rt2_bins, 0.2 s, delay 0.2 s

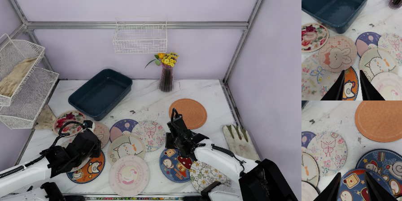R 265 -175 72, 54 14 -83, 4 -99 -14, 51. L 229 177 105, 68 -8 -73, -6 -100 5, 31. Camera -129 -74 824, 64 1 -76, 0 -100 0

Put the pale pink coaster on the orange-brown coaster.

0 117 138 129 132 139 131 147 115 117 125 126 138 127 221
